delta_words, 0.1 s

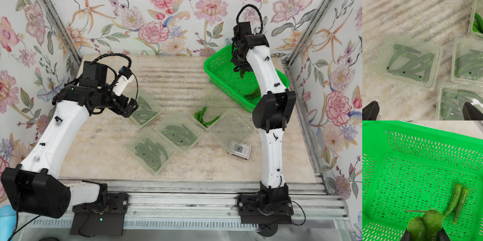R 289 712 703, 30 84 45, 83 1 -56, 26. L -193 655 468, 33 80 51, 83 1 -56, 89. Camera 885, 1 86 51, 100 -1 0

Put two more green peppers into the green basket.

R right 6 down 59 away 31 tipnear 2 ccw 7 tipleft 1 close 2 L right 0 open 1
